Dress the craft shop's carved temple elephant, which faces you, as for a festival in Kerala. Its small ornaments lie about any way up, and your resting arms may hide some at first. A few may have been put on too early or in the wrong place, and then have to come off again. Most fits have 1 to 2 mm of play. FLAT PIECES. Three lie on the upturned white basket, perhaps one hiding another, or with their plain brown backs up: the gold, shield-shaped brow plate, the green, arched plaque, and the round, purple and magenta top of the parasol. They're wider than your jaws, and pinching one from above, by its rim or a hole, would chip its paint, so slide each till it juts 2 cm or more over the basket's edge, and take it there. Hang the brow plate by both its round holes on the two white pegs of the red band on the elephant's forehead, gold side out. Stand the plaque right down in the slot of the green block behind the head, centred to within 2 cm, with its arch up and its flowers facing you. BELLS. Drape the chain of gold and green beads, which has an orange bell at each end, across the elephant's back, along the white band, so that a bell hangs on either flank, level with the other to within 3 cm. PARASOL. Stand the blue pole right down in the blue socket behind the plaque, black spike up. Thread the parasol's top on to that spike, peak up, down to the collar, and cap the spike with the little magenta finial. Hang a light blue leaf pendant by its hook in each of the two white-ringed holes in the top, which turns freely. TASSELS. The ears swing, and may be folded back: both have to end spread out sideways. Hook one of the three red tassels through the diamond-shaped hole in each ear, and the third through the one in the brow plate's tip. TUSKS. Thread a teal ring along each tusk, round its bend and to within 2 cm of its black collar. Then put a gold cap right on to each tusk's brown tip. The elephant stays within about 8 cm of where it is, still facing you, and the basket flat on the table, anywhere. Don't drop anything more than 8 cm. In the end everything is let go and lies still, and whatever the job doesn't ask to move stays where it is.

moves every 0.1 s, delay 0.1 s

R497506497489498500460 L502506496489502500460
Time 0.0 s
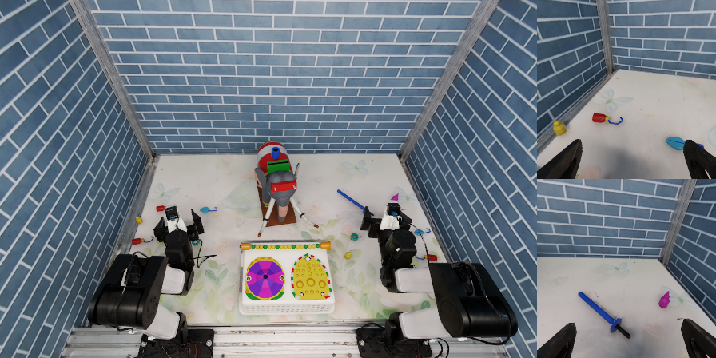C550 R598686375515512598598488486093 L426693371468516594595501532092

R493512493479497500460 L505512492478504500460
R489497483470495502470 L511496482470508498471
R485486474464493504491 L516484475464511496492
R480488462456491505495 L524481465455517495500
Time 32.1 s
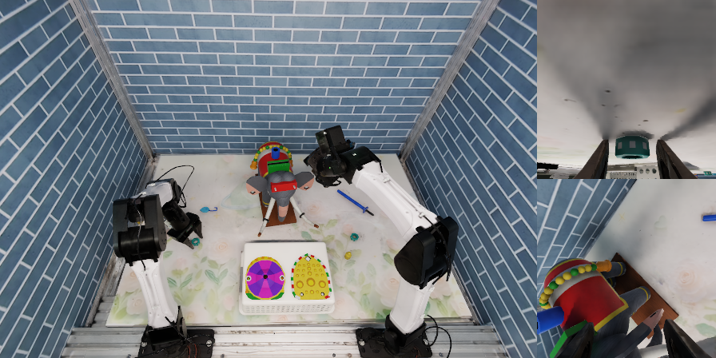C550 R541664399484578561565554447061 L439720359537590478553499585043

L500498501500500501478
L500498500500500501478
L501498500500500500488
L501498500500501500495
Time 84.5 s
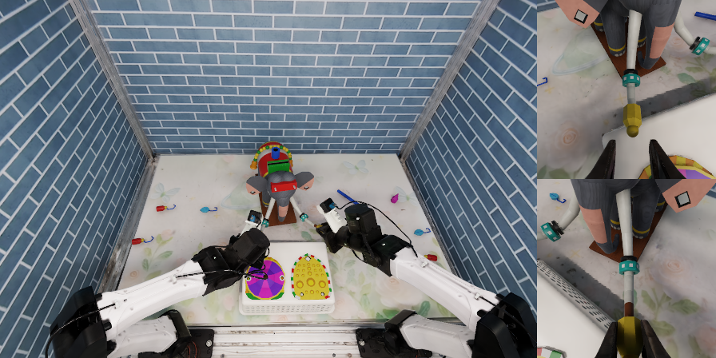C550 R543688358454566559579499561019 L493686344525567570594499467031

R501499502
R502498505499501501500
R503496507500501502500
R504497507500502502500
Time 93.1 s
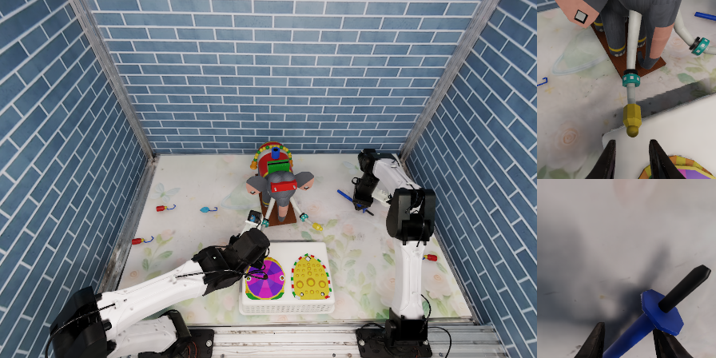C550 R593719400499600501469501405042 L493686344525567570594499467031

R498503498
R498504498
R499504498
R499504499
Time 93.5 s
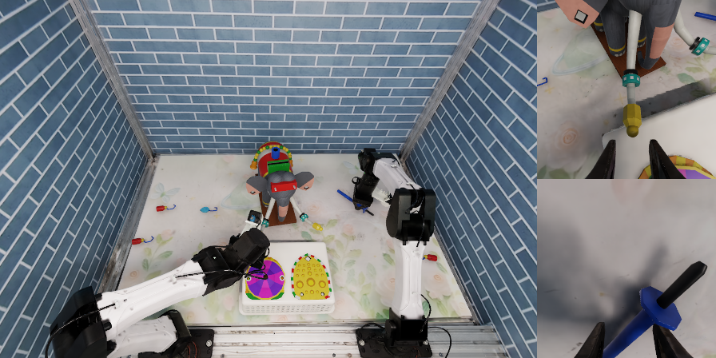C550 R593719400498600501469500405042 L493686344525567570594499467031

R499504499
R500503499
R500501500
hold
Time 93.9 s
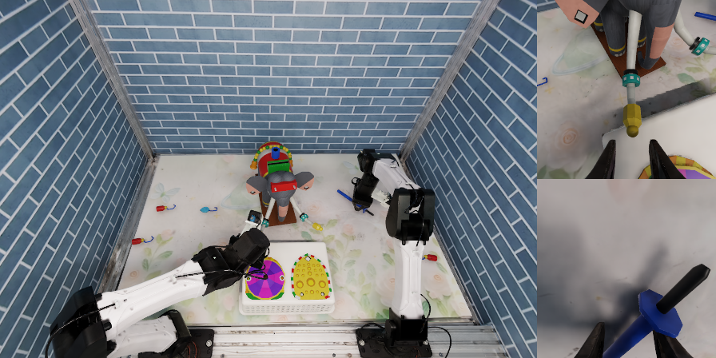C550 R593720399498600500469499405042 L493686344525567570594499467031

hold
R500500500500500500463
R500500500500500500463
R500500500501500500482
R500500500500500500495
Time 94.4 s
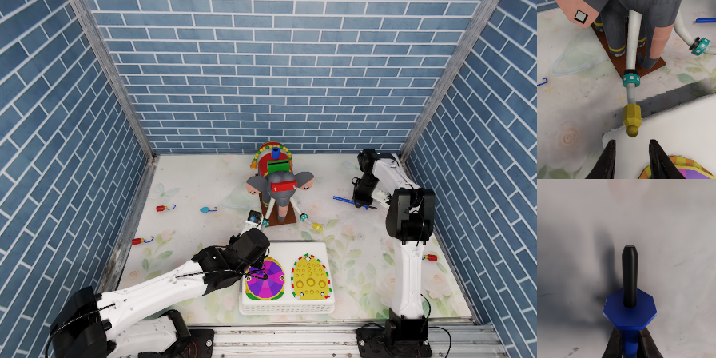C550 R593720399498600500469499405011 L493686344525567570594499467031

R500500500500500500495
R500500500501500500495
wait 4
R500481500501498499490 L501490497496510493500
R501463500502495498490 L501479493492521487500
R492442506512481496490 L491460498497528477500
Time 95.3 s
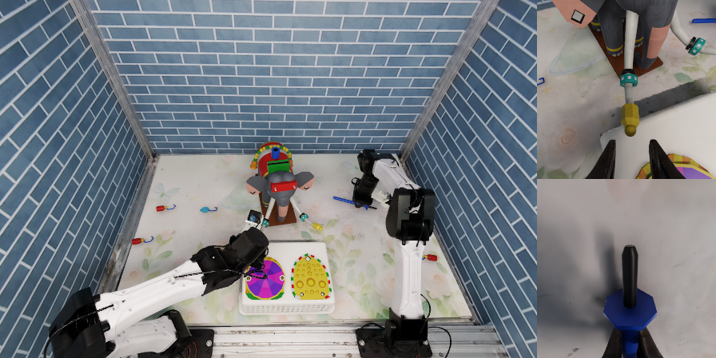C550 R593719399498600499469499405011 L492683344532566568593493463031

R485428513522467493490 L486448501504533472500
R478413512530455490490 L479439505518535472500
R474402515536450488490 L479435507530537474500
R475400518538449484490 L476445509537538482500
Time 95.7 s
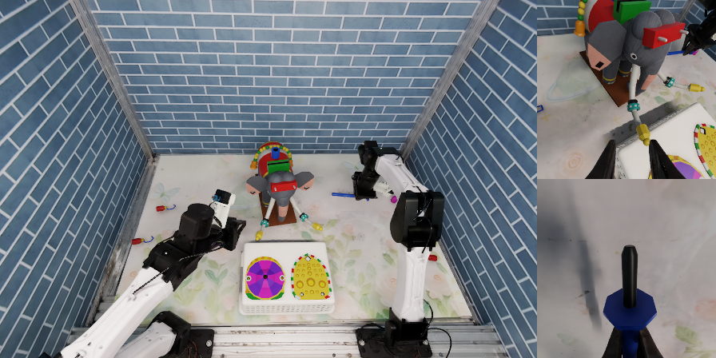C550 R586700400499598518503518402011 L478663352559544568581474447031

R476404521537450481490 L474451512541538488500
R472404525538453477490 L477457511539536494500
R468402528539455475490 L481461509535534498500
R463402527539457473490 L489469504527529500500
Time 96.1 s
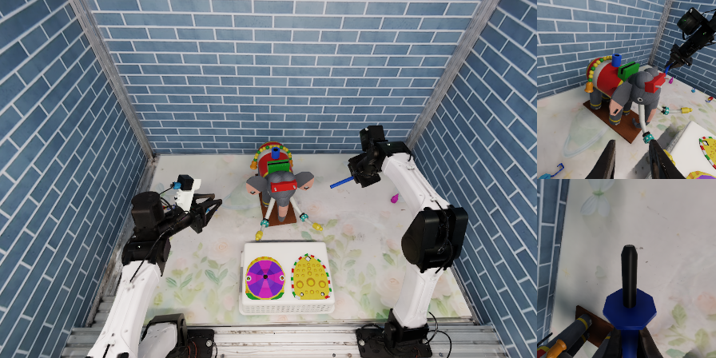C550 R577675405498588548551542425011 L464653361577516562564484425031

R460400527540460472490 L491469502523523501500
R455398527542463472490 L495478500517516501500
R451396526544466473490 L495490502510511501500
R445404526544469474490 L498497500505507500500
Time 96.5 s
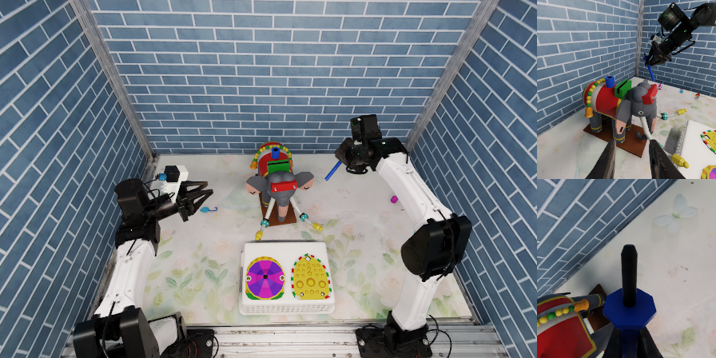C550 R562656412492572569584542466011 L461646364585506552553498415031

R441410526544471476490 L499498499503505500500
R437412522545474478490 L500499498502504500500
R434413518546476481490 L500500498501503500500
R430424514544479484490
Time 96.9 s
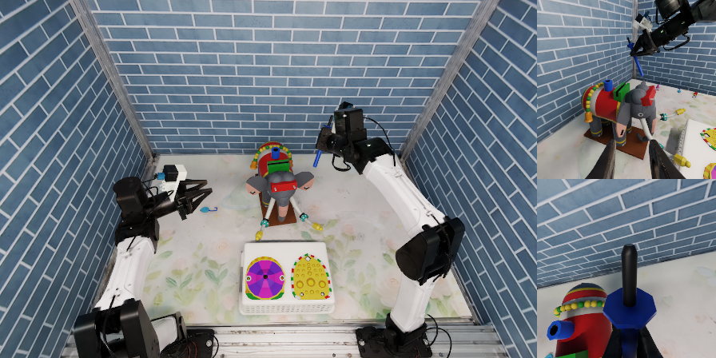C550 R541639416481549585596526507011 L461645364586504551551500414031

R428435511543480487490
R427445506540481491490
R428451501537482494490
R444459499531486498490
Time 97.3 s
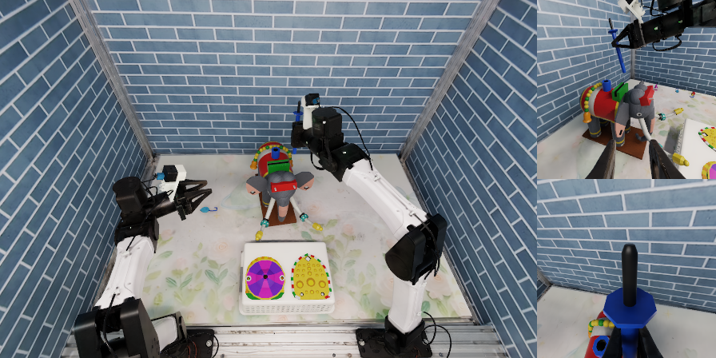C550 R517629418466525590594507534011 L460645364587504549549500413031

R457465498527490501490
R479477500520494503490
R492487500515497505490
R499495501510499504490
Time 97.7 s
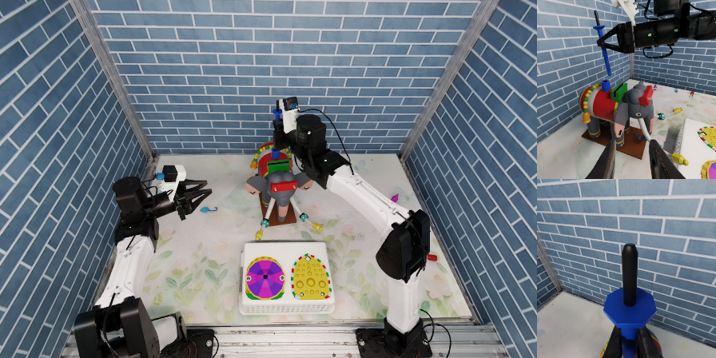C550 R507630418458514590591500542011 L460645364587504549549500413031

R500495500507499504490
R501483499508499504490
R501483498507499503490
R501483498506499503490
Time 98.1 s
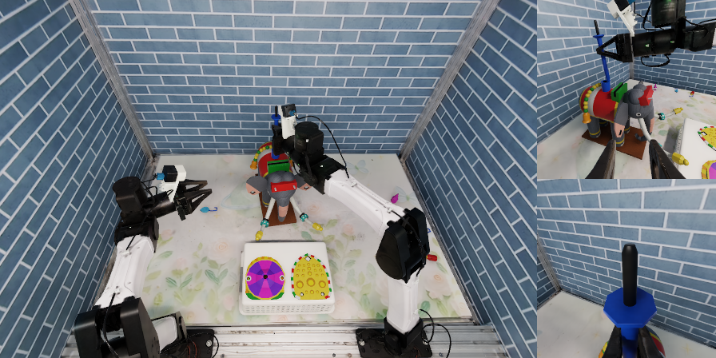C550 R506633418458513590591500542011 L460645364587504549549500413031

R501483498506499502490
R501483497505499502490
R501483497505499502490
R501484498505499502490
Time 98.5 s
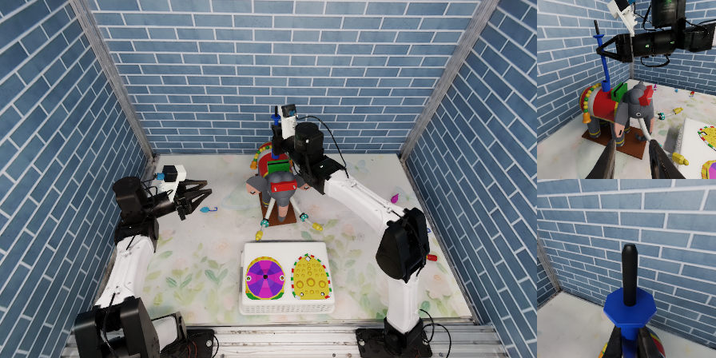C550 R506633418458512590591500542011 L460645364587504549549500413031

R502484498505499503490
R502484498504500503490
R503485498504500502490
R503486498503500502490
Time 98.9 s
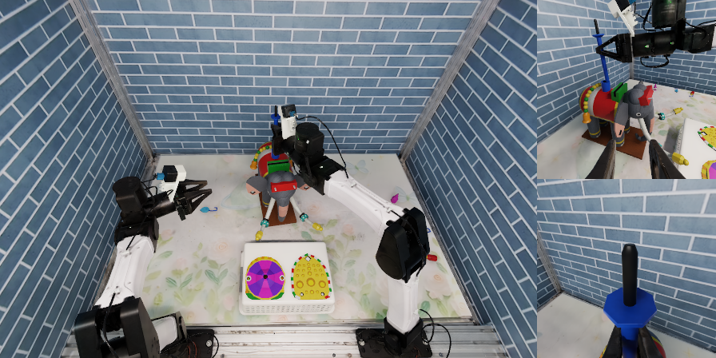C550 R506632418457510590590499543011 L460645364587504549549500413031

R503488498
R502490498
R501494498
R500498499
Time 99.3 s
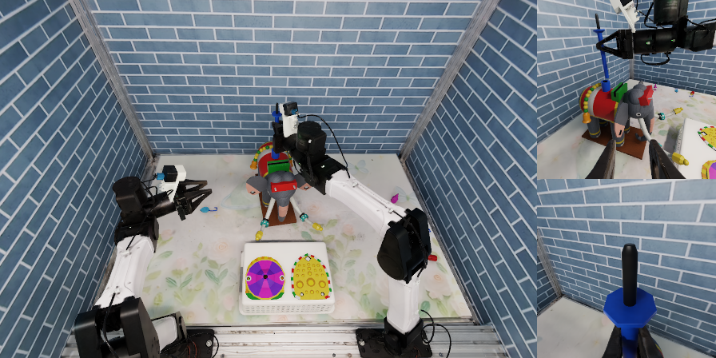C550 R507629418457507590590500543011 L460645364587504549549500413031

hold
hold
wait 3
R501500502503500501490
R502500504506500503490
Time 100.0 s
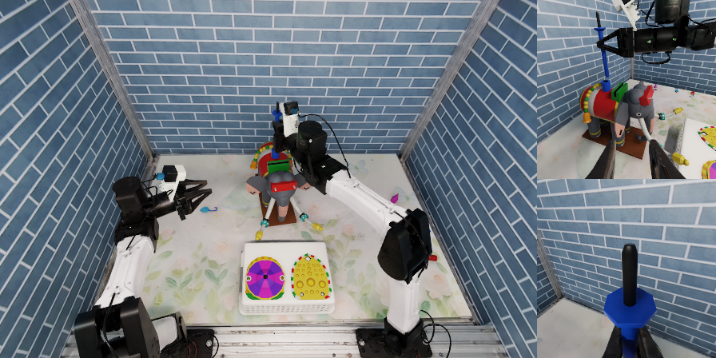C550 R507628417457506590590500543011 L460645364587504549549500413031

R502507504505500502490
R501514504503500501490
R500511502
R499507502
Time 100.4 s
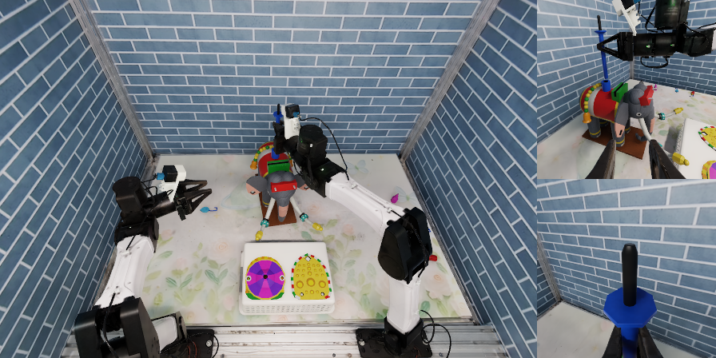C550 R507631418457503590590500543011 L460645364587504549549500413031

R499504502
R500504501
R500506502
R500506502
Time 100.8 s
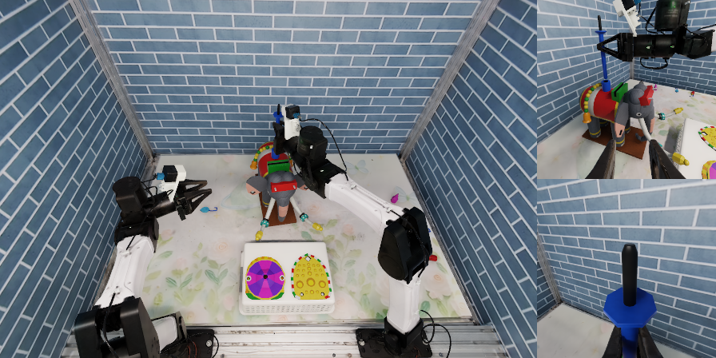C550 R507630418457501590590500543011 L460645364587504549549500413031

R500506501
R500505502
R499505501
R499503501
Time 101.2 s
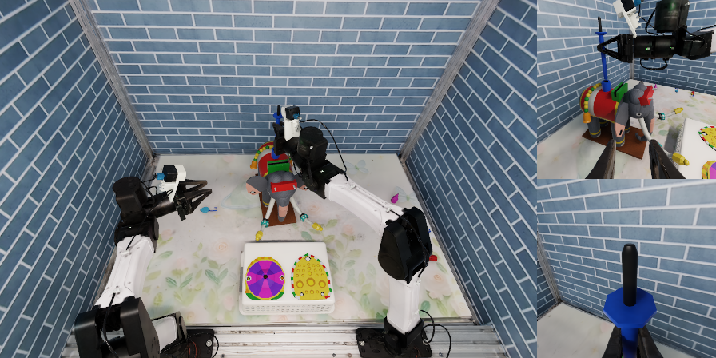C550 R507631418457501590590500543011 L460645364587504549549500413031

R499503501
R499503501
R499503501
R499503501
R499503501
R499503501
R499503501
R499503501
R499503501
R499503501
R500503501
R500503501
R499503501
R499502501
R500502501
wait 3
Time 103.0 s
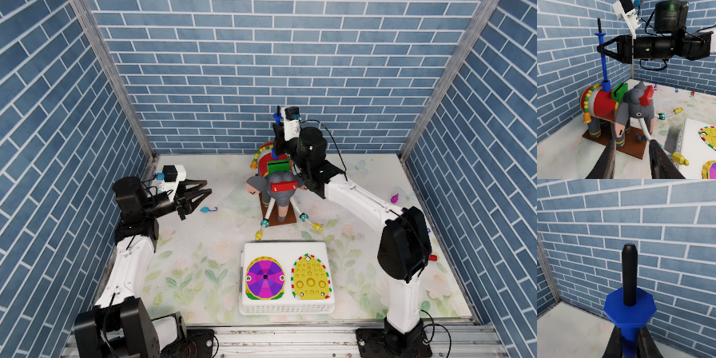C550 R507632418457502590590500543011 L460645364587504549549500413031

hold
R498501498
R496502496
R496502496
R498504497
R497504497
R497506498
R497505498
R497508499
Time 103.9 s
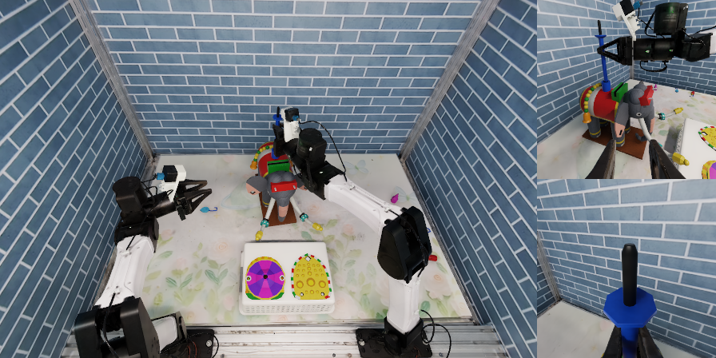C550 R507633418457502590590500543011 L460645364587504549549500413031

R497511499
R496513500
R496514500
R497517501
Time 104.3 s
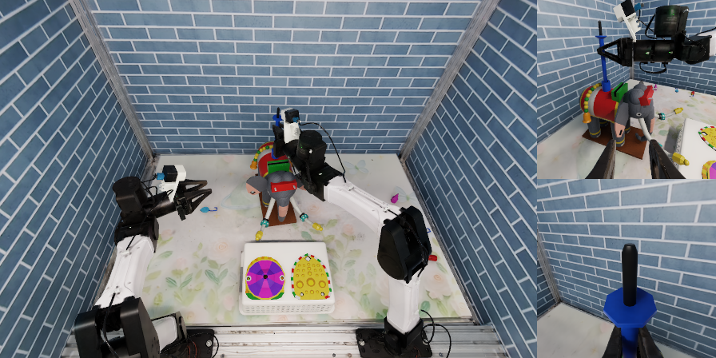C550 R507633418457500590590500543011 L460645364587504549549500413031

R500500500500500500490
hold
hold
hold
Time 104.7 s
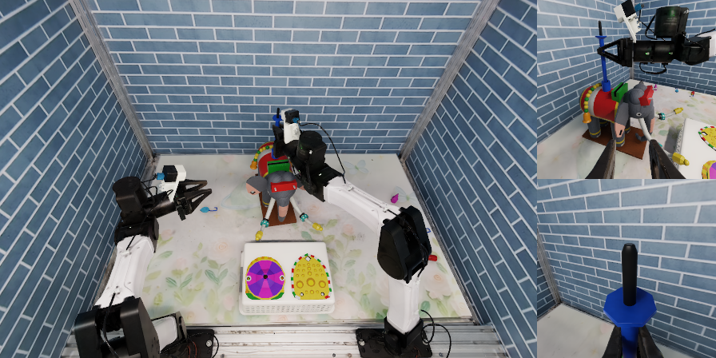C550 R507633418457499590590500543011 L460645364587504549549500413031

R498502501498501499490
R497504503496502498490
R496501503496502499490
R494499501497502500490
R495502500
R496505499
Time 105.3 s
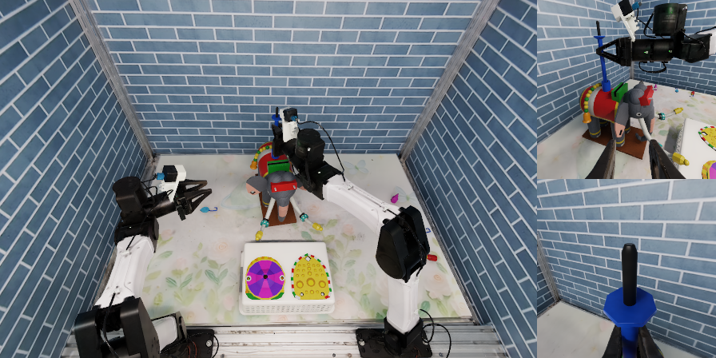C550 R507633419458502591591499542011 L460645364587504549549500413031

R497506500
R497506499
R497506499
R497506499
R497505498500499501490
R497508499
R500500500500500500490
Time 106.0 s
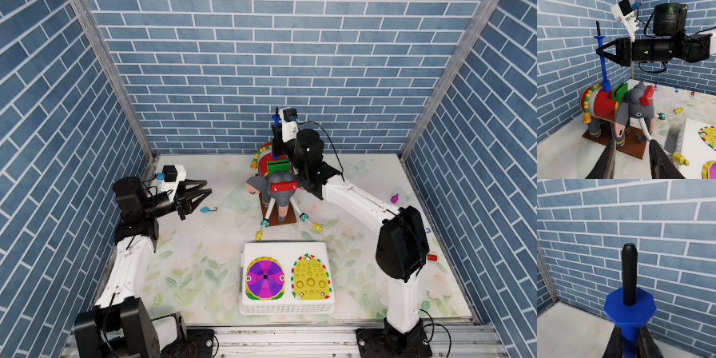C550 R507633419459501591591500541011 L460645364587504549549500413031

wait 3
R502498500500500500490
R504496500501499500490
R506494499
R506494499
R505493498
R506491497502498500490
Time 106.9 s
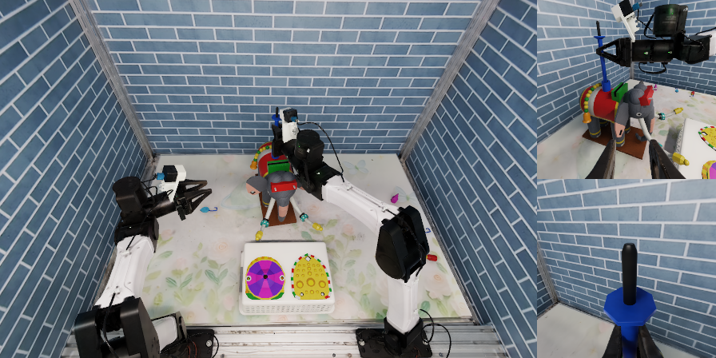C550 R507633419459501591591500541011 L460645364587504549549500413031

R500500500500500500490
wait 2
R502499501
R505497501
R507495501501500500490
R508494501
R508493500502500500490
R509492500
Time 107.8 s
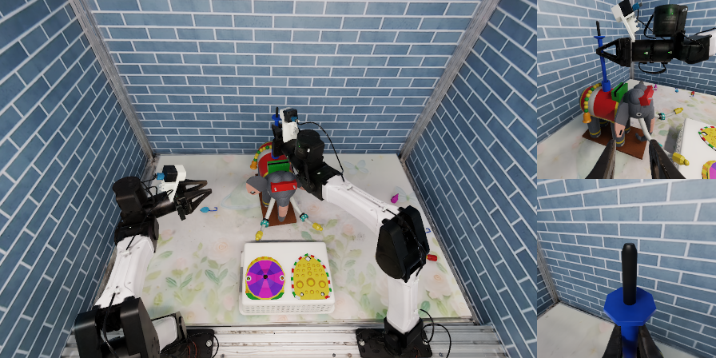C550 R507633419458501591591500542011 L460645364587504549549500413031

R500500500500500500490
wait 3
R500497498
R500495496502500500490
R499493494
R500493495
R500492494
R500490493503500500490
R501491493503500500490
R501492494503500500490
R502494495
